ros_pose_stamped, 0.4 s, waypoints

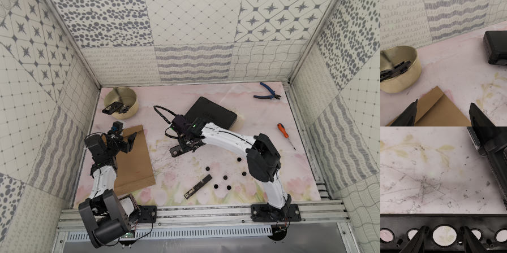R 288 62 91, 26 13 -96, 42 -91 -1, 46. L 324 334 154, 88 -34 -33, -40 -91 -10, 64. Camera -139 38 977, 51 2 -86, -1 -100 -2
right_pose: {position: {x: 0.2882, y: 0.0615, z: 0.0909}, orientation: {x: -0.966, y: -0.212, z: -0.142, w: 0.036}}
right_gripper: {position: 0.0458}
left_pose: {position: {x: 0.3237, y: 0.3339, z: 0.1537}, orientation: {x: 0.792, y: -0.194, z: 0.574, w: 0.076}}
left_gripper: {position: 0.0636}

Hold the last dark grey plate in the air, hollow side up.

right_pose: {position: {x: 0.2521, y: -0.0392, z: 0.1260}, orientation: {x: -0.940, y: -0.292, z: -0.148, w: 0.092}}
right_gripper: {position: 0.0417}
left_pose: {position: {x: 0.2704, y: 0.2414, z: 0.1476}, orientation: {x: 0.803, y: -0.240, z: 0.534, w: 0.114}}
left_gripper: {position: 0.0753}
